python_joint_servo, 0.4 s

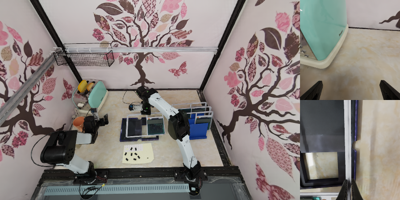R joints 35 127 120 -73 -6 -57, 378 -19 131, 9 19 -98, 99 3 10, 6. L joints 3 92 23 46 0 -4, 393 319 89, 92 4 -39, 5 -100 2, 92. Camera -127 -62 892, 64 0 -77, -2 -100 -1
right.servo_j([0.604, 2.214, 2.102, -1.268, -0.103, -0.993])
right.gripper.move(0.006)
left.servo_j([0.045, 1.599, 0.393, 0.810, -0.002, -0.064])
left.gripper.move(0.092)

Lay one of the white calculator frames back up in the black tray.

right.servo_j([0.622, 2.370, 2.235, -1.259, -0.159, -0.956])
right.gripper.move(0.000)
